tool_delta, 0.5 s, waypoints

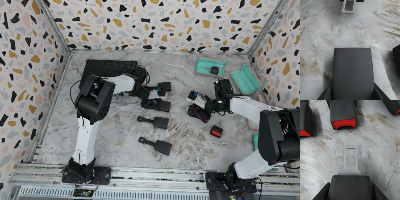R 214 777 397, -59 77 22, 38 3 92, 51. L 52 806 443, 75 62 -21, -25 -3 -97, 48. Camera 823, 0 86 51, 100 0 0

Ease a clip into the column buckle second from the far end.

R497501529508505488459 L473510508497489494457
